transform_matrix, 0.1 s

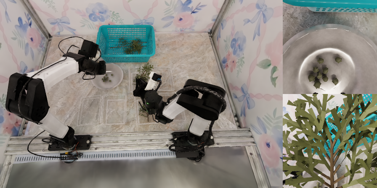R 278 -44 137, 94 33 -8, 21 -74 -64, 7. L 367 156 105, 44 -21 -88, -8 -98 19, 25. Camera -169 -39 838, 46 -2 -89, -4 -100 0
right matrix: 0.272 0.205 0.940 0.278 -0.581 -0.744 0.330 -0.044 0.767 -0.636 -0.083 0.137; gripper: 0.007
left matrix: 0.896 -0.083 0.437 0.367 0.010 -0.978 -0.206 0.156 0.445 0.189 -0.875 0.105; gripper: 0.025

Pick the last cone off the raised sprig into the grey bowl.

right matrix: 0.272 0.204 0.940 0.278 -0.580 -0.745 0.330 -0.044 0.768 -0.635 -0.084 0.137; gripper: 0.000
left matrix: 0.914 0.062 0.401 0.345 0.156 -0.966 -0.206 0.141 0.375 0.251 -0.892 0.168; gripper: 0.024
